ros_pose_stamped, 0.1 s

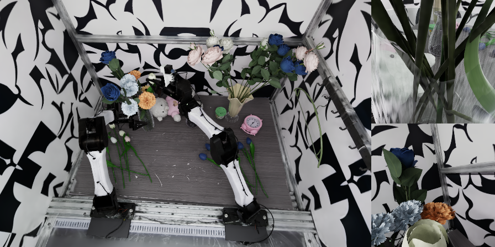R 516 157 361, 42 88 20, 90 -39 -20, 24. L 480 222 97, 23 -95 -21, -97 -25 7, 81. Camera -164 -40 997, 56 3 -83, 5 -100 0
right_pose: {position: {x: 0.5159, y: 0.1573, z: 0.3606}, orientation: {x: -0.567, y: -0.281, z: -0.610, w: 0.478}}
right_gripper: {position: 0.0241}
left_pose: {position: {x: 0.4795, y: 0.2223, z: 0.0970}, orientation: {x: 0.626, y: -0.460, z: 0.481, w: 0.406}}
left_gripper: {position: 0.0808}

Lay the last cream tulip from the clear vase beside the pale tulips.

right_pose: {position: {x: 0.5106, y: 0.1516, z: 0.3833}, orientation: {x: -0.557, y: -0.276, z: -0.620, w: 0.479}}
right_gripper: {position: 0.0209}
left_pose: {position: {x: 0.4803, y: 0.2236, z: 0.0953}, orientation: {x: 0.633, y: -0.460, z: 0.475, w: 0.403}}
left_gripper: {position: 0.0703}
